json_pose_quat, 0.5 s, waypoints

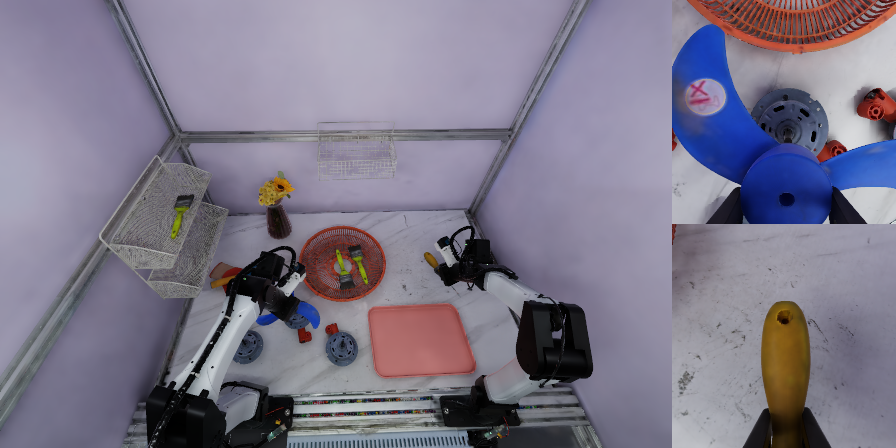R 401 -279 79, 56 27 -78, 42 -91 -1, 20. L 246 226 144, 28 -20 -94, -57 -82 0, 51. Camera -109 88 906, 66 -1 -75, -1 -100 0
{"right": {"position": [0.401, -0.279, 0.079], "rotation": [0.075, -0.921, -0.204, -0.322], "gripper": 0.020}, "left": {"position": [0.246, 0.226, 0.144], "rotation": [0.053, 0.939, -0.295, 0.166], "gripper": 0.051}}

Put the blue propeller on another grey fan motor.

{"right": {"position": [0.401, -0.278, 0.079], "gripper": 0.000}, "left": {"position": [0.261, 0.214, 0.130], "rotation": [0.045, 0.940, -0.286, 0.179], "gripper": 0.010}}
